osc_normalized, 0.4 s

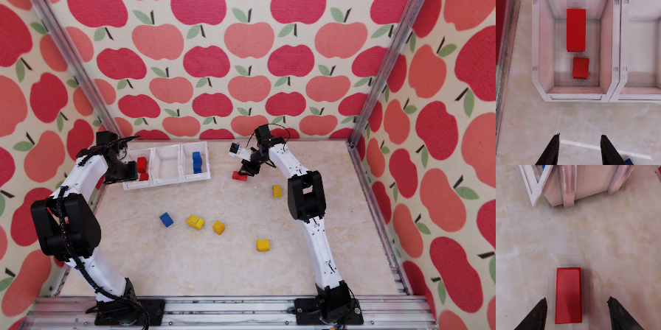R 529 -36 62, 19 61 -77, 97 -23 5, 58. L 430 390 133, 39 8 -92, 16 -99 -1, 41. Camera -132 -66 873, 64 1 -77, 0 -100 -1

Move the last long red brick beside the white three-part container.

[0.003, -0.002, 0.000, -0.005, -0.001, 0.000, -0.22, 0.000, 0.000, 0.000, 0.000, 0.000, 0.000, 0.15]
